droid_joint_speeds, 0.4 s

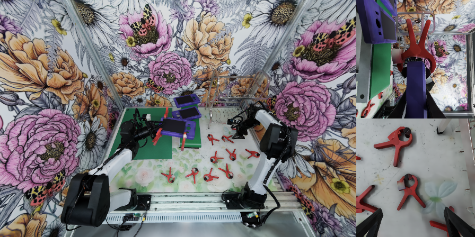R joints -16 122 99 -68 -24 -94, 404 -350 83, 9 39 -91, 97 -23 0, 92. L joints -5 76 36 40 57 -90, 334 135 276, 47 -88 0, -1 0 100, 22. Camera -65 58 796, 65 -1 -76, -1 -100 0

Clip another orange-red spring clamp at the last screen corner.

[-0.01, 0.03, -0.06, 0.12, 0.10, -0.15, 0.00, 0.00, 0.00, 0.00, 0.00, 0.00, 0.00, 1.00]
